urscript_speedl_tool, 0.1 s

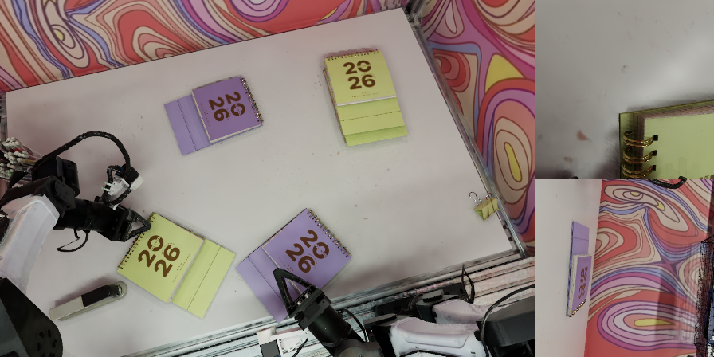R 27 649 11, -67 7 74, -10 -99 0, 57. L -290 765 127, 48 88 3, 81 -43 -41, 50. Camera 790, 0 96 29, 100 0 0

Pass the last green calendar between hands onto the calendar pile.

speedl(in_tool([0.000, 0.000, 0.000, 0.00, 0.00, 0.00]), a=5) # right
rq_move(106) # right
speedl(in_tool([-0.003, 0.024, 0.011, -0.01, -0.03, 0.00]), a=5) # left
rq_move(140) # left
